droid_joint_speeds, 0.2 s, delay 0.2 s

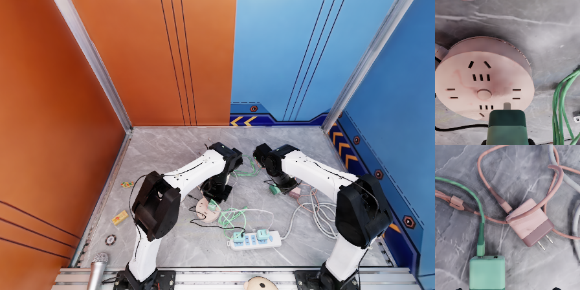R joints 29 107 81 -68 29 94, 328 -219 100, 20 -46 -87, -90 -43 2, 60. L joints -41 119 100 -86 3 -15, 248 74 95, -21 12 -97, -43 -90 -2, 25. Camera -56 58 793, 65 0 -76, 0 -100 0

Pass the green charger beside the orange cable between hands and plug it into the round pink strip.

[0.00, 0.00, 0.00, 0.00, 0.00, 0.00, 0.36, -0.01, 0.00, -0.01, 0.00, 0.00, -0.01, 1.00]
